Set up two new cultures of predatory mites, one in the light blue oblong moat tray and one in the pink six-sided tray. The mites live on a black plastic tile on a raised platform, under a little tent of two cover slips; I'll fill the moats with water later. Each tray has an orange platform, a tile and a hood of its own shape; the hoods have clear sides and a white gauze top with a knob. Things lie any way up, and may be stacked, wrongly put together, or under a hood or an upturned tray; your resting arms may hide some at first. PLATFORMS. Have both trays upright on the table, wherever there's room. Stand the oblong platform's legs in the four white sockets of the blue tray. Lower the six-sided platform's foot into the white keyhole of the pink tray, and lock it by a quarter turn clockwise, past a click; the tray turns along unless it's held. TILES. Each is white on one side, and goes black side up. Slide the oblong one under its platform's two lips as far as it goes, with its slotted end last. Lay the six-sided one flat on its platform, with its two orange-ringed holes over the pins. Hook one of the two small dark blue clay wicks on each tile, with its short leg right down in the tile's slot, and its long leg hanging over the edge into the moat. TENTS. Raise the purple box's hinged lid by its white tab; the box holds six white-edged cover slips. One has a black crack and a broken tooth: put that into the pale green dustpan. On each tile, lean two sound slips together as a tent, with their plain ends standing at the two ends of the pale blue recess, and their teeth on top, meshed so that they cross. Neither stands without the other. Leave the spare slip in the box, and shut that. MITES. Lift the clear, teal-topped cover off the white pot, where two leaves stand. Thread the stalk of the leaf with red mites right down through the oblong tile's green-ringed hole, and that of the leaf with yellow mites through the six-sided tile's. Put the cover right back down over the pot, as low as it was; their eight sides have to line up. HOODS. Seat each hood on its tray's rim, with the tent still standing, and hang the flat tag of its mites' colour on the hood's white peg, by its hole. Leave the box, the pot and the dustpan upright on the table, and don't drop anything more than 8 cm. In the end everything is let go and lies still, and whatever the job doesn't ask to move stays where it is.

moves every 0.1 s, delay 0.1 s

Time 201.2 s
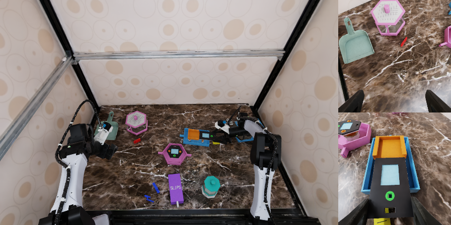C548 R567719392415549517518498598060 L425685361525576560591503459085

hold
R498500500
R495499501
R492499501
R490500501
R491500500
R494500500
R496501499
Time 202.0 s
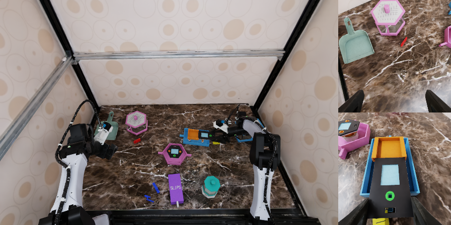C548 R565719393415551517518498598060 L425685361525576560591503459085

R497501499
R497501499
R497501499
R497501498
R497501498
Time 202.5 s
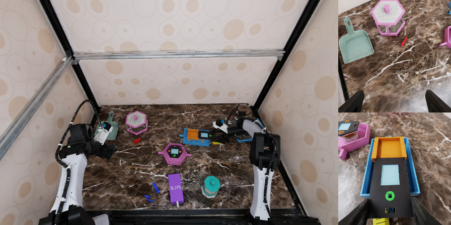C548 R565719393416551517518498598060 L425685361525576560591503459085

R497501499
R498500499
hold
hold
hold
